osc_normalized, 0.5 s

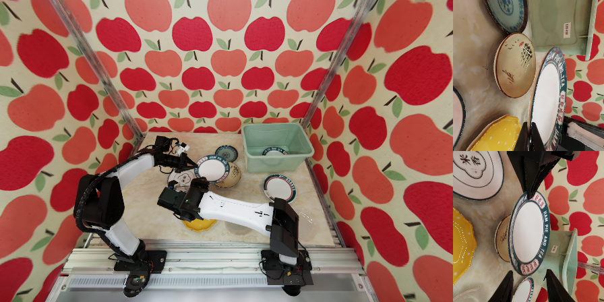R 254 45 207, 83 -9 -55, 52 -25 82, 36. L 378 101 149, 12 -85 -51, -4 -52 85, 5. Camera -53 -54 793, 63 0 -77, 0 -100 0

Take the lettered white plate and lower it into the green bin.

[0.005, 0.056, -0.061, -0.018, -0.016, 0.009, 0.24, 0.010, -0.025, 0.000, -0.004, 0.000, -0.005, 1.00]
